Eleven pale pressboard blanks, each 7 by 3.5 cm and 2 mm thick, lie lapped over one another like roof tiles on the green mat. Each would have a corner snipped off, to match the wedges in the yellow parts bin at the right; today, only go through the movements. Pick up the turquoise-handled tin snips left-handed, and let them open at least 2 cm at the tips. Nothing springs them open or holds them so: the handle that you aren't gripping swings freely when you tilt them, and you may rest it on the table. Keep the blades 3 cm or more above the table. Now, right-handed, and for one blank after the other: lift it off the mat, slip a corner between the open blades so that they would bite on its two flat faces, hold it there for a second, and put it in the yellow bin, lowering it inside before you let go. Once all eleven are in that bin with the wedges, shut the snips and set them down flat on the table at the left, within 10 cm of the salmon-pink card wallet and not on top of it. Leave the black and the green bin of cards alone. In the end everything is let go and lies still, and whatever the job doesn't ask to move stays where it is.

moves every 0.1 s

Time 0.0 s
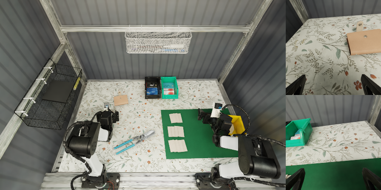C552 R599699373497531595599515498096 L430715380478543588597517517096

L504493496497504502460
L508487492493508503460
L517476483487516506460
L525468476483522508466
L533475468478526510475
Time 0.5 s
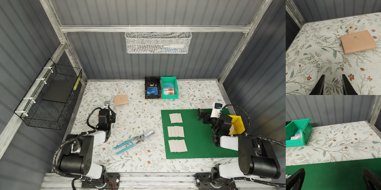C552 R599699373497531595599515498096 L434704376486547587597522504028

L538487461473528512491
L544508450469530513500
L545519443467530513500
L546521439468529513500
L546517438470529513500
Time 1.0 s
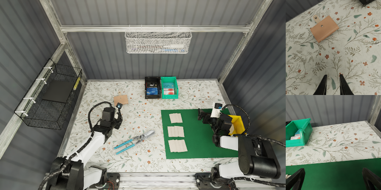C552 R599699373497531595599515498096 L452702361507570571587530462023

L545513439472528513500
L542512439473527513500
L540516439474526513500
L538520439474526513500
L531526445476523512500
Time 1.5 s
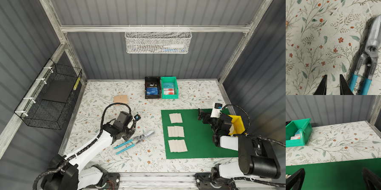C552 R599699373497531595599515498096 L472708341517589543562525425023

L526526452478520511500
L519521462483515508500
L517516470487512506500
L512510479490509504500
L509506485492507503500
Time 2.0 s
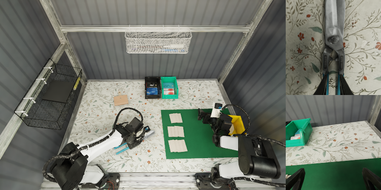C552 R599699373497531595599515498096 L480717330514596523545515412023

L505502490495504502500
L502499493496503501500
L500497494497502501500
L499497495497501501500
L499497495497501501500
L500497496
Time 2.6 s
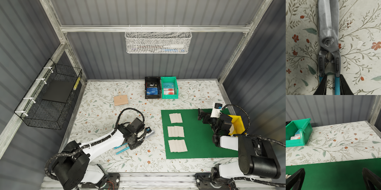C552 R599699373497531595599515498096 L481717329514597521543513411023

L500497496
L499499497
L499501497
hold
hold
